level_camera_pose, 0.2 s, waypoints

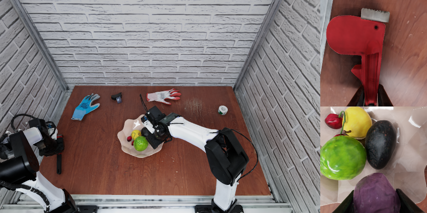R -13 784 428, -23 95 23, 72 0 70, 53. L -510 854 398, -6 98 18, 94 0 33, 17. Camera 870, 1 77 63, 100 -1 0
R497696357477595523572500570053 L373714349494598518594500533017

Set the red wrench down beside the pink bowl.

R497696357477595523572500570066 L373714349494598518594500533000
